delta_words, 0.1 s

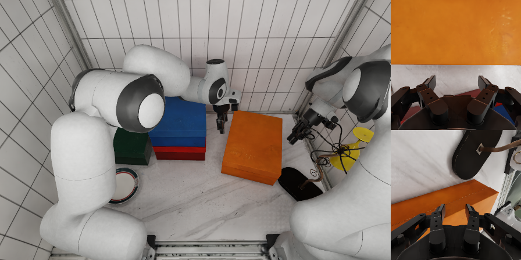R 440 738 557, -52 79 -33, -24 -50 -83, 40. L 133 729 633, 19 97 -13, -27 -8 -96, 81. Camera 881, 0 77 64, 100 1 0

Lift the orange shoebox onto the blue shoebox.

R left 6 down 35 tipnear 1 open 1 L right 2 down 22 near 2 open 1
